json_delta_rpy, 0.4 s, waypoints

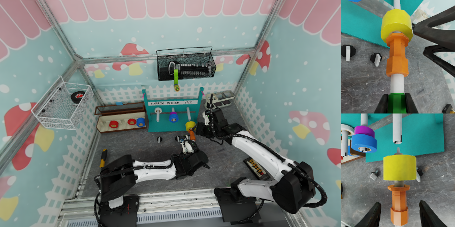R 310 -138 193, 51 41 -75, -4 -86 -50, 51. L 234 -108 148, 82 -34 -46, -5 -84 54, 21. Camera -96 34 852, 64 -3 -77, -7 -100 -1

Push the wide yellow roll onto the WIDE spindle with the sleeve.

{"right": {"position": {"x": -0.2, "y": -0.2, "z": 0.0}}, "left": {"position": {"x": 6.2, "y": -0.6, "z": 1.4}, "rotation": {"roll": -0.3, "pitch": 0.0, "yaw": 0.0}, "grip": 0.00}}
